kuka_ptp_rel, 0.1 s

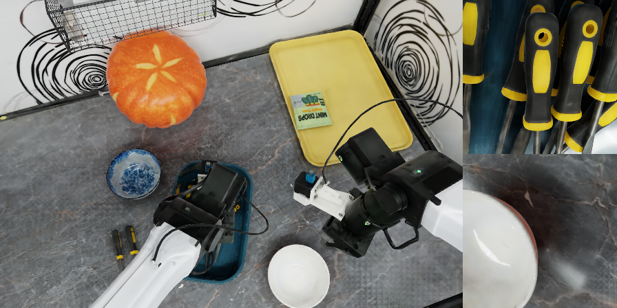R joints 10 80 57 -65 -18 -23, 220 -213 121, -1 31 -95, 55 -79 -26, 25. L joints -46 121 89 -43 -7 -25, 333 -14 51, 27 -10 -96, -36 -93 -1, 9. Camera 148 -3 754, 41 -13 -90, -31 -95 0

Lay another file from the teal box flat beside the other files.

R: GRIP(26.5)
L: PTP_REL {A1 0.13, A2 0.60, A3 -0.07, A4 0.69, A5 0.04, A6 0.15}
L: GRIP(8.6)
